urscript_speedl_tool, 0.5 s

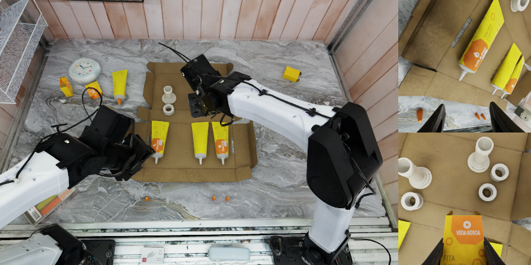R 32 613 406, -10 87 48, 97 -1 23, 42. L -126 609 230, 37 88 29, 66 -47 58, 54. Camera 702, 3 89 45, 100 -3 0

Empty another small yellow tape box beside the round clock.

speedl(in_tool([0.016, -0.021, -0.013, 0.41, 0.20, -0.57]), a=5) # right
rq_move(143) # right
speedl(in_tool([0.076, 0.071, 0.033, -0.63, -0.18, 0.15]), a=5) # left
rq_move(106) # left
